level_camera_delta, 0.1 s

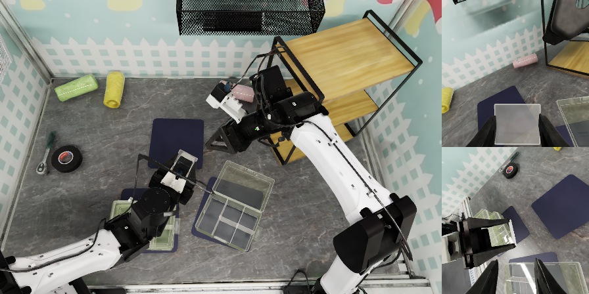R 12 609 345, -77 64 1, 41 49 77, 40. L -64 678 317, 32 21 92, 89 27 -37, 47. Camera 863, 4 88 47, 100 -4 0

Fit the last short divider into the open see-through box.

R494491498499499504501 L517471495519505497497
